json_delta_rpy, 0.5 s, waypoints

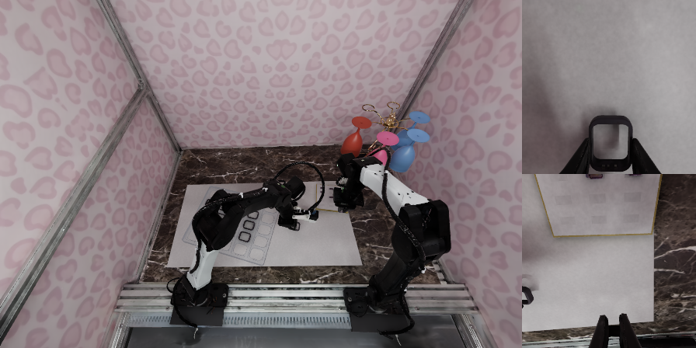R 298 -225 113, -8 5 -100, -15 -99 -4, 12. L 266 -41 39, -10 -32 -94, -98 19 3, 37. Camera -117 36 887, 60 6 -79, 4 -100 -5

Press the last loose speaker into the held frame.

{"right": {"position": {"x": 10.3, "y": 3.5, "z": 7.9}, "rotation": {"roll": 1.9, "pitch": -2.4, "yaw": 0.2}, "grip": 0.00}, "left": {"position": {"x": 1.8, "y": -0.9, "z": -13.5}, "rotation": {"roll": 0.3, "pitch": -1.0, "yaw": 0.8}, "grip": 0.35}}
